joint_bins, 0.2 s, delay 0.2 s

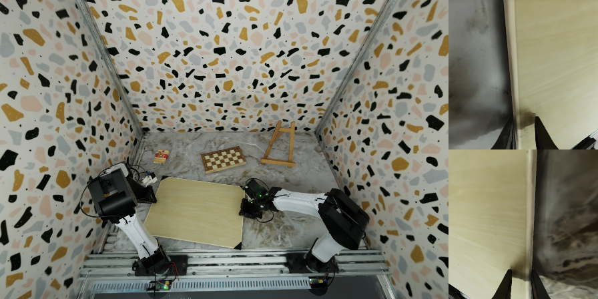R joints 46 95 48 -23 -14 59, 202 -36 21, 5 41 -91, -16 -90 -41, 21. L joints 30 114 73 -66 19 42, 271 399 20, -8 -43 -90, -13 -89 44, 21. Camera -117 75 888, 63 -3 -77, -2 -100 2

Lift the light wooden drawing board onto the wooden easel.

130 115 126 127 140 124 55 128 115 123 132 137 129 55
